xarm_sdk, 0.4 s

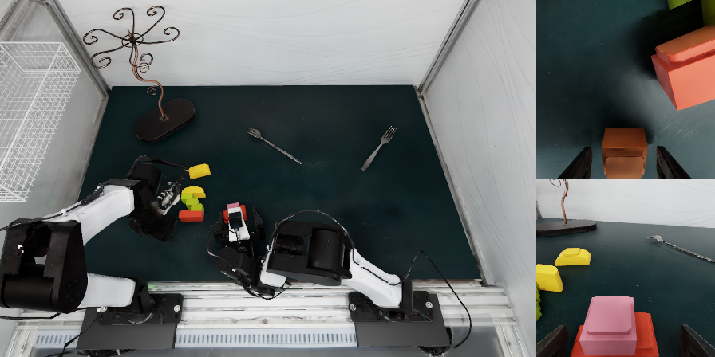R 243 76 37, 98 15 -13, 15 -99 2, 88. L 196 287 24, -1 -1 -100, -36 -93 1, 55. Camera -115 -15 861, 50 1 -87, -1 -100 -1
right.set_servo_cartesian([242.6, 76.5, 36.8, 171.5, -82.3, 17.2])
right.set_gripper_position(797)
left.set_servo_cartesian([195.6, 286.7, 24.0, 179.4, 0.3, -21.2])
left.set_gripper_position(500)

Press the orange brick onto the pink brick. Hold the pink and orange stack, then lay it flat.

right.set_servo_cartesian([242.8, 76.4, 37.1, 178.6, -82.1, 10.2])
right.set_gripper_position(492)
left.set_servo_cartesian([195.8, 286.7, 24.1, 179.4, 0.2, -21.2])
left.set_gripper_position(276)
